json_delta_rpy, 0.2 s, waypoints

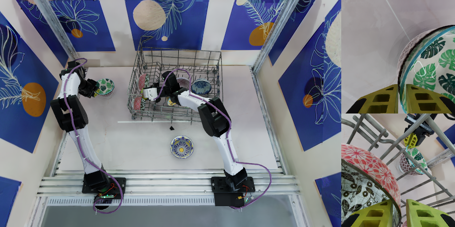R 444 136 143, 11 95 -30, 73 13 67, 12. L 505 419 79, 31 -16 -94, 80 -49 34, 5. Camera -160 -20 960, 51 1 -86, -1 -100 -1

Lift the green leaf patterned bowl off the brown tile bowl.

{"right": {"position": {"x": 2.3, "y": -1.5, "z": 1.0}, "rotation": {"roll": -0.1, "pitch": 0.1, "yaw": 0.0}, "grip": 0.32}, "left": {"position": {"x": -11.8, "y": -3.7, "z": 26.6}, "rotation": {"roll": -0.9, "pitch": 2.8, "yaw": 0.0}, "grip": 0.00}}
